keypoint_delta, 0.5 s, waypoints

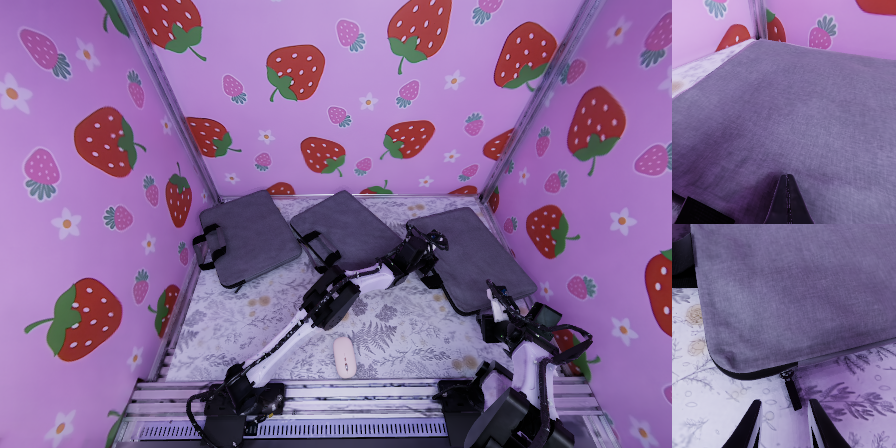R 435 826 318, -4 76 65, 100 1 5, 33. L 331 829 558, 74 38 56, 60 0 -80, 0. Camera 879, -1 77 64, 100 1 0

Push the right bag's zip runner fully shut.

R500499501496503498505502499 L493465496500497501500497501
